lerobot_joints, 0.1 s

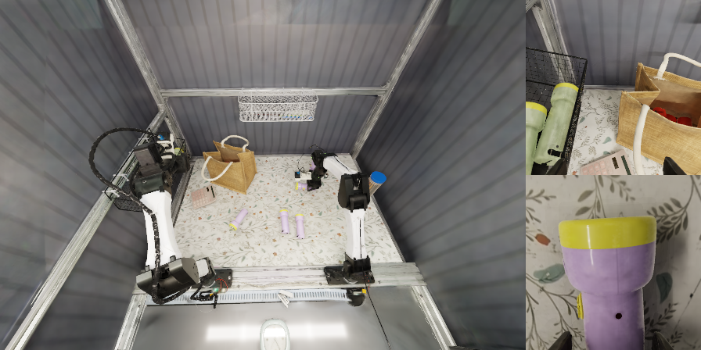R joints 6 135 113 -65 -12 -74, 463 -214 32, 2 21 -98, 99 -15 -1, 49. L joints 20 73 87 -40 17 8, 372 392 387, 91 3 -42, 3 -100 -1, 60. Camera -133 62 875, 63 0 -77, -2 -100 -1
{"right_j1.pos": 6.1, "right_j2.pos": 134.9, "right_j3.pos": 113.0, "right_j4.pos": -64.8, "right_j5.pos": -11.7, "right_j6.pos": -74.1, "right_grip.pos": 54, "left_j1.pos": 20.2, "left_j2.pos": 73.1, "left_j3.pos": 87.0, "left_j4.pos": -39.5, "left_j5.pos": 17.2, "left_j6.pos": 8.2, "left_grip.pos": 66}

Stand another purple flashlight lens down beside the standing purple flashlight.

{"right_j1.pos": 5.8, "right_j2.pos": 132.7, "right_j3.pos": 116.3, "right_j4.pos": -71.8, "right_j5.pos": -14.2, "right_j6.pos": -48.5, "right_grip.pos": 53, "left_j1.pos": 20.3, "left_j2.pos": 73.3, "left_j3.pos": 86.8, "left_j4.pos": -39.5, "left_j5.pos": 17.1, "left_j6.pos": 8.3, "left_grip.pos": 67}
